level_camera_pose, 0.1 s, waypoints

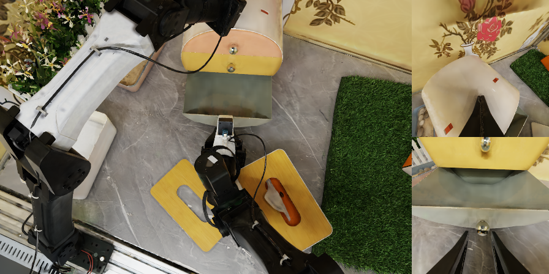R 39 693 223, 7 44 90, 100 -2 -7, 40. L 57 468 417, 61 59 53, 67 -2 -74, 0. Camera 742, -1 96 29, 100 1 0
R510673306507544590600498493040 L514617354561559553567498426000

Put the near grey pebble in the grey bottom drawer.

R510672306507542590600499492040 L505610355557560556570499429000
